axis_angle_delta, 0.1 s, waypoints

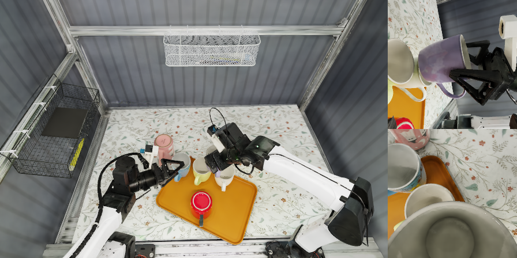R 294 -33 203, 46 33 -83, 56 -83 -1, 88. L 234 117 220, 42 -89 -19, -16 -28 94, 97. Camera -118 60 882, 63 -1 -78, -2 -100 -1

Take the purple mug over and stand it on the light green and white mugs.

right position: 0.1 0.0 0.3; rotation: 0.90 -0.44 -0.03 1.0; gripper: 4.7
left position: 0.0 0.0 0.0; rotation: -0.52 0.85 0.14 0.9; gripper: 9.7
